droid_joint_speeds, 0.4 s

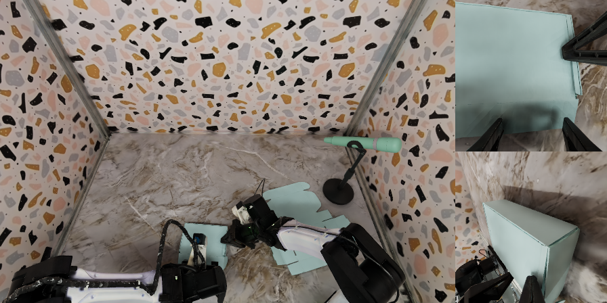R joints 38 95 42 0 -38 53, 223 -7 53, 1 77 -64, -4 -64 -77, 0. L joints -77 83 39 -24 -30 -69, 145 48 47, 57 -19 -80, -9 -98 17, 59. Camera -74 -29 859, 65 2 -76, 2 -100 -1

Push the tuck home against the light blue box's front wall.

[0.00, 0.00, 0.00, 0.00, 0.00, 0.00, 1.00, 0.07, 0.01, 0.00, 0.06, 0.04, 0.09, 0.35]
